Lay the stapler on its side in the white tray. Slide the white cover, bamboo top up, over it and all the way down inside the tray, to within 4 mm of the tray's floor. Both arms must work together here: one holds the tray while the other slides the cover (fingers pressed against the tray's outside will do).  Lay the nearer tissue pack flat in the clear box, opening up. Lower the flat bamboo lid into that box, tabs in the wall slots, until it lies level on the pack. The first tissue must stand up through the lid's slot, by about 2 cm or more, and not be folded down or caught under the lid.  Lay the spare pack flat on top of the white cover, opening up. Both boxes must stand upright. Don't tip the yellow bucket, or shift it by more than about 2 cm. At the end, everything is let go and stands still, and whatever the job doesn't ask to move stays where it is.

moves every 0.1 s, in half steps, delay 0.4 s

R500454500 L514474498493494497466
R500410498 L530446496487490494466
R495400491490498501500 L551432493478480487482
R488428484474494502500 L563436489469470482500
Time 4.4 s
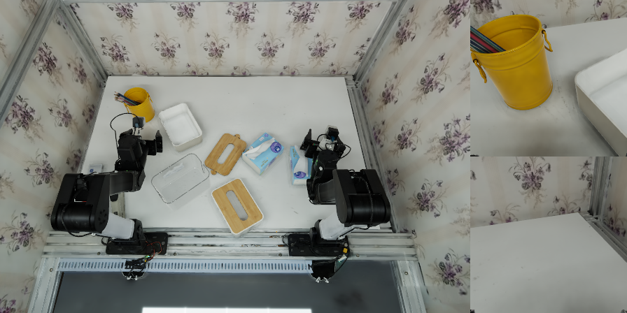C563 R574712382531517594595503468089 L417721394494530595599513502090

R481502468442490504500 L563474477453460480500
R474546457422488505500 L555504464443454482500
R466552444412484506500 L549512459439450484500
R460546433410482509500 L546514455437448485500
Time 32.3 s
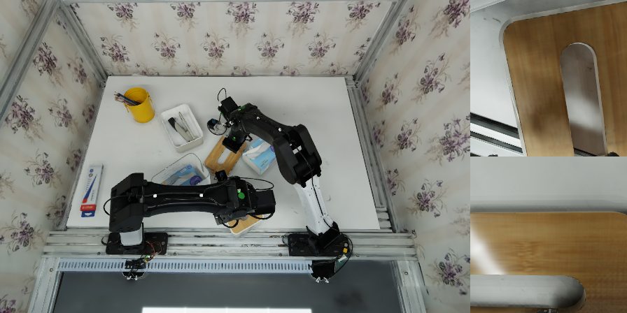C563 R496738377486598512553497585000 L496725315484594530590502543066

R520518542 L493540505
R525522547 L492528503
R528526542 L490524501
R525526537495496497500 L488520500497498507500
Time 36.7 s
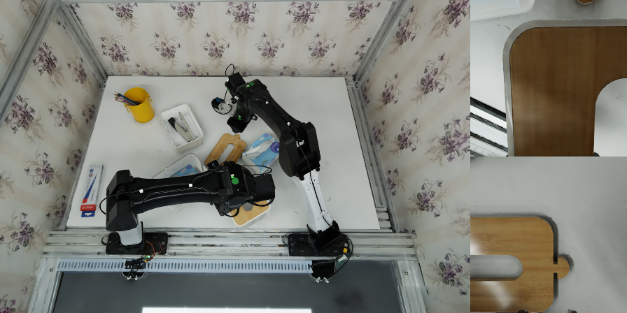C563 R501722390486598514553496585023 L497705318490595529587494550044

L426444603522510483490
L426464607521512493490
L430474607522514499490
R489516481500500500477 L430486605521514503490
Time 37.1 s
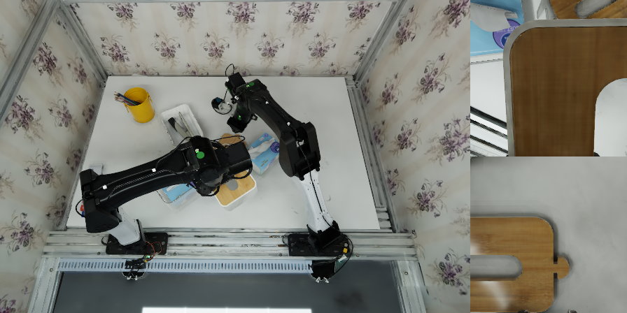C563 R501722390486598514553496585023 L482692332496595532583485553044

R476530461500500500477 L426492601521514505490
R468544442500500500491 L419494596521514507490
R455532442507500503500 L414494593520514511490
R459514465513502506500 L411502587520514511490
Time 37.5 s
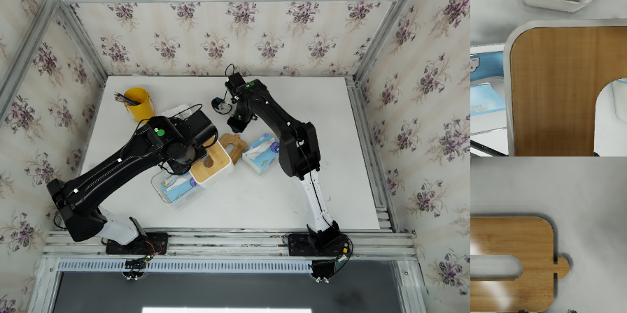C563 R501723389486598514553496585009 L465689348495593537583483553044

R468510488515504508500 L409510584520514511490
R480512505515504508500 L408524576514514512490
R491520507513504504500 L409530571508516513490
R493514507511504505500 L411540571500516516490
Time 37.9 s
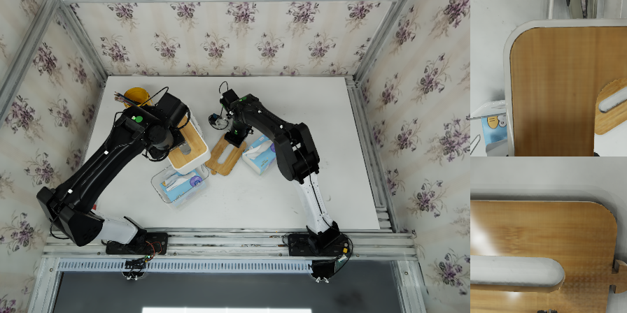C563 R497734377489599507551500586000 L446692360487591539584489553044

R491508507510502503500 L411550569493516519490
R494514503508502501500 L420556566488514518490
R498516500 L428556559488514516490
R500518498 L446540550496512513490
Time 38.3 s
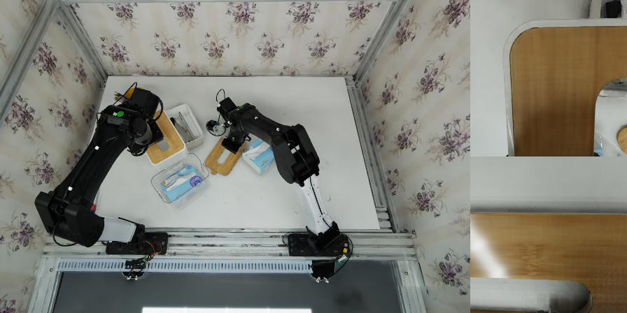C563 R495739377487599510552498586000 L427699366480591536585498553044

R499522496 L462526544501510510490
R501518496 L481510539507508507490
R501518496 L491502536511506505490
R501518496 L494498531511504505490
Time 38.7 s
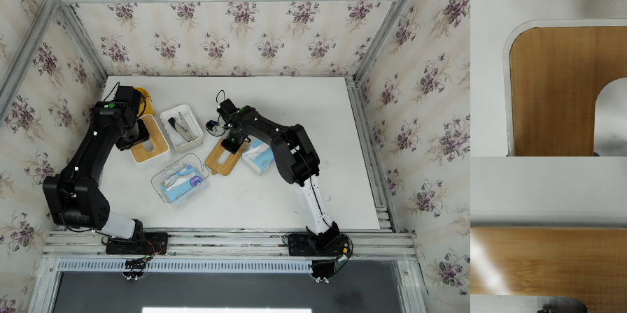C563 R494741378485598513552497585000 L413709370474593524586511550044

R501518494 L496498529511502505490
R501518494 L496498527511500505490
R501518494 L496498527510498503490
R501518494 L497500525508498503490
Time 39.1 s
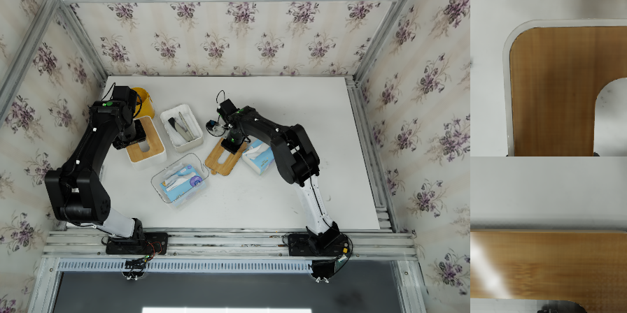C563 R494741378485598513552497585000 L411710371473593524588513546044

R501518494 L498500516506500501490
R501518494 L497500510
R503518493 L499498504
R503518493
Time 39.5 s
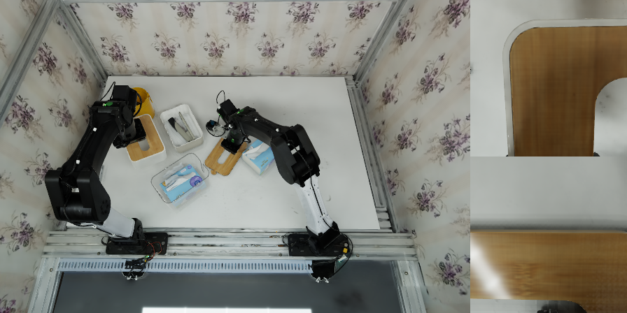C563 R494741378485598514553496585000 L411710374472592527588513546044

R503518493
R501518494
R501518494
R503518493
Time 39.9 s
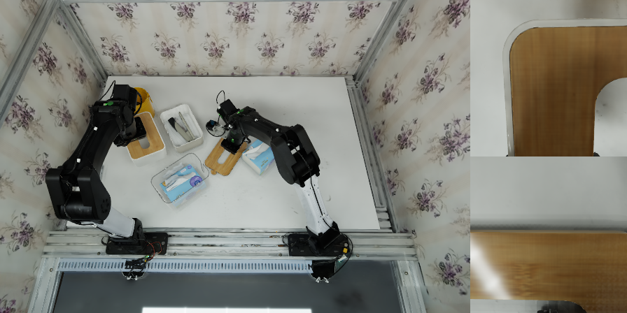C563 R494741378485598514553496585000 L411710375472592529588512547044

R501518494
R501518494
R501518494
R506510501
R511504507
R514502516
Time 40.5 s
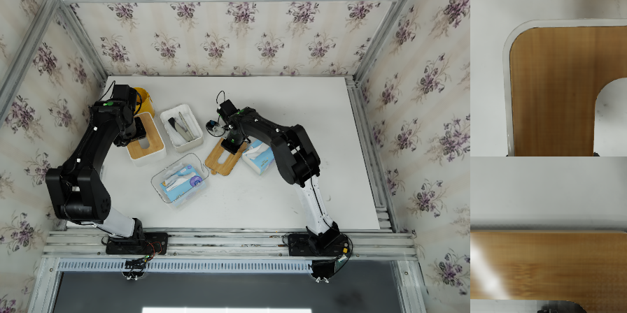C563 R494741378485598514553496585000 L410711375472592529588512546044

R519502523
R522502529
R529502534
R531502534
R529502532
R529502530
R529502530
R531502532
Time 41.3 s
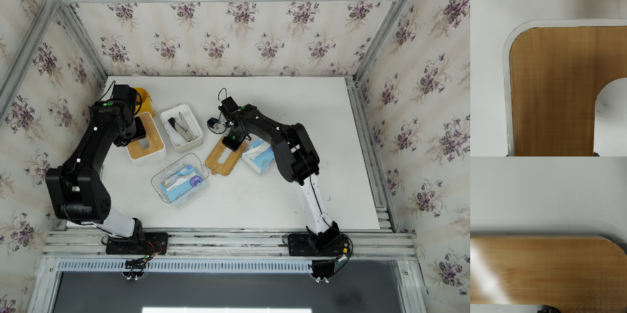C563 R496741383485598515553495585000 L410711375472592529588513546044

R531502532
R525502523
R518504512
R512482502
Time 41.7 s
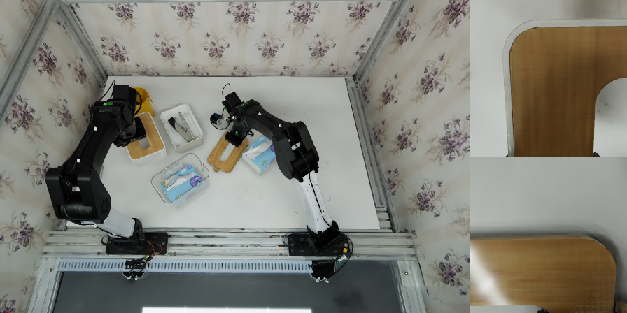C563 R498741387485598515553495585000 L410711375472592528588513546044

R510460501
R507420503498498498524
R503390506500498500524
R468378517519510505517
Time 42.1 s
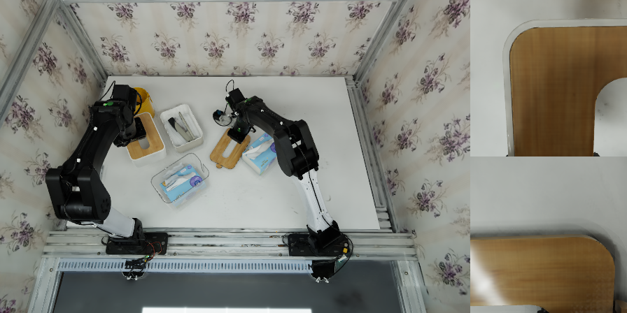C563 R500741390485598515553495585000 L410711375472592528588513546044

R436384519533520507500
R400402520546534514500
R361394530560540524500
R339410535566548535500
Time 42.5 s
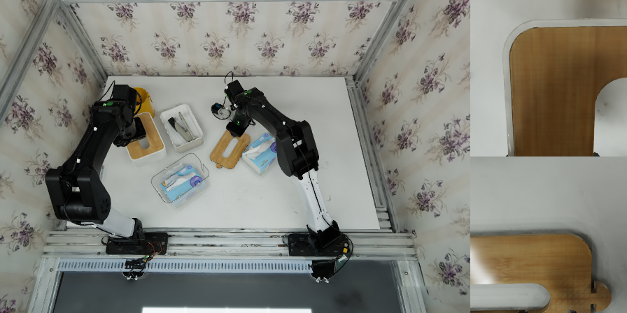C563 R498728393483597519554493584023 L410710375472592528588513546044

R340434537564554541500
R363466532555556543500
R381490529545556544500
R417514528531546536500
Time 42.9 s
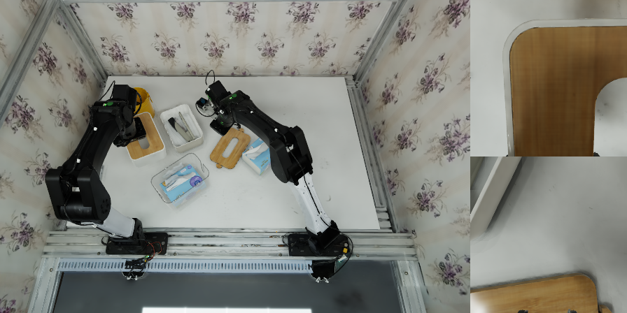C563 R477723393483590539563480575023 L410710375472592528588513546044

R447520526522538527500
R478502527517528518500
R492482527514520514500
R500474526512514510500
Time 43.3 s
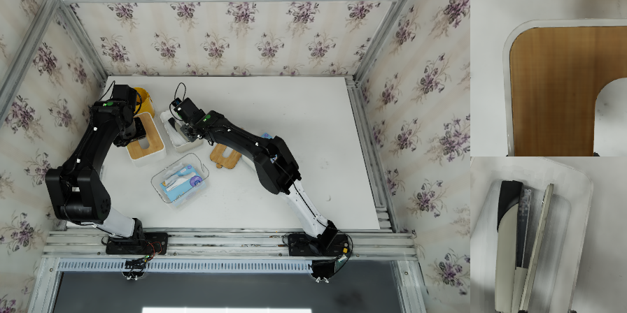C563 R454723393479576561580478555023 L410710375472592528588513546044

R499474520509510509500
R499478518509508507500
R498478516509506505500
R498480514507504505500
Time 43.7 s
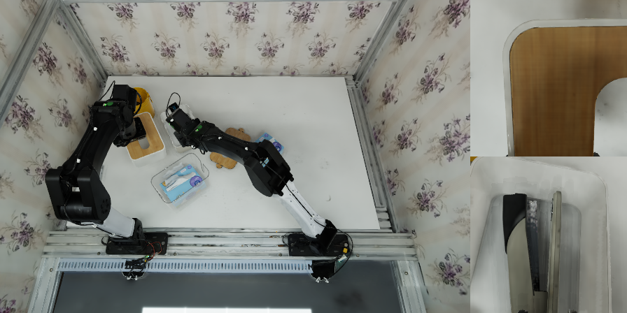C563 R451726394481573566586480547023 L410710375472592528588513546044

R497484510505502503500
R499488508
R499494504
hold
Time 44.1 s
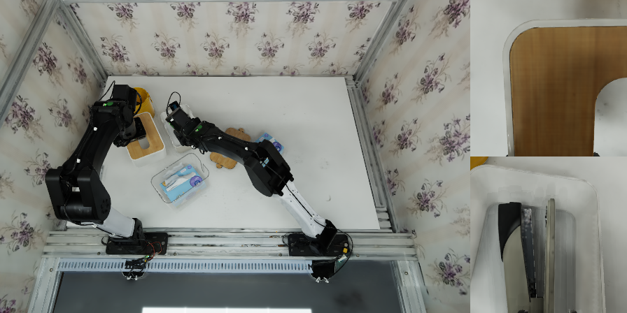C563 R451725396481571568587480544023 L410710375472592528588512546044

hold
hold
R500504498
R500504498
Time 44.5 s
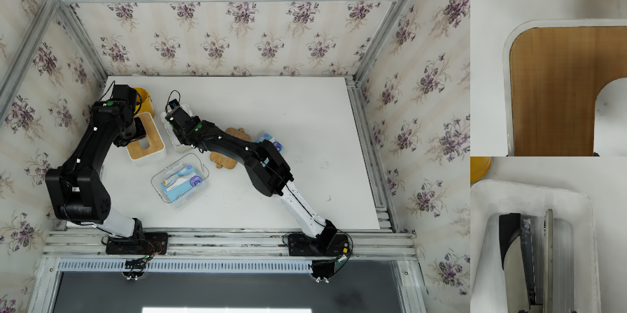C563 R450723397481569569588481544023 L410710375472592528588512546044

hold
R502504500
R502504498
R502504498
R500504498
R494514515496502499500
R488526530493502497500
R485538536492502497500
R497550533487504494500
R507548521487504494500
R510542511489502495500
R512534500491500495500
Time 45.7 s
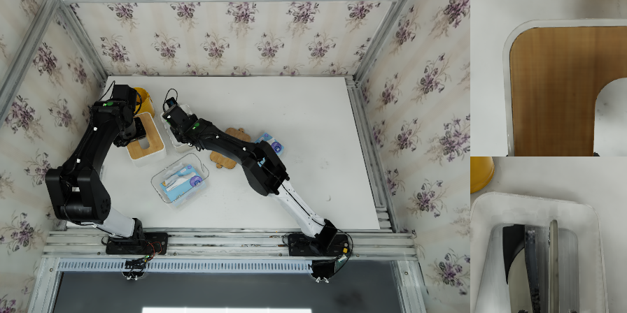C563 R446724401480569570588481543023 L410710375472592528588512546044

R506526501
R504520501
R504520501
R505516503
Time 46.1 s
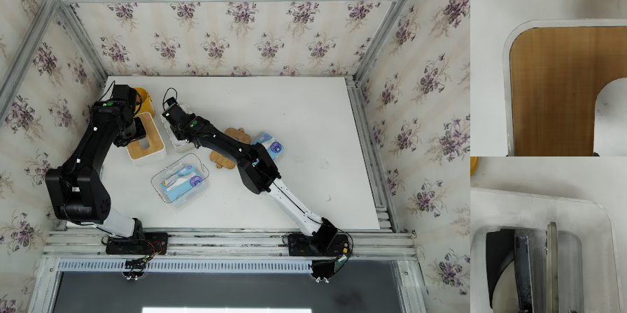C563 R446731404483572567588480543023 L410710375472592528588512546044

R505516503
R505516503
R504514501
R504512501
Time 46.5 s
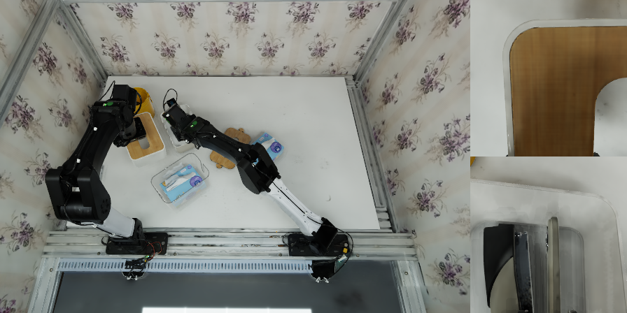C563 R447732404484572567588480543023 L410710375472592528588512546044

R504512501
R504512501
R502506502
hold
hold
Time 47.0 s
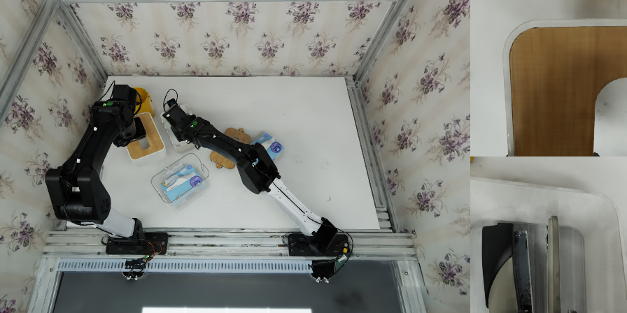C563 R447733404483573567588481543023 L410710375472592528588512546044

hold
R500500500500500502477
R500500500500500502477
R500500498500500500491
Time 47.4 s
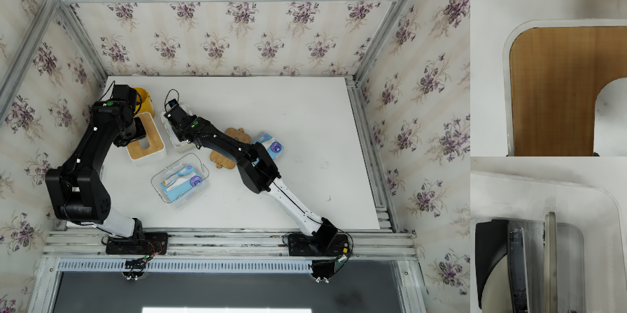C563 R447734404483573566588481543023 L410710375472592528588512546044

R501500496498500500492
R501500496498500498492
R501500496
R503500493
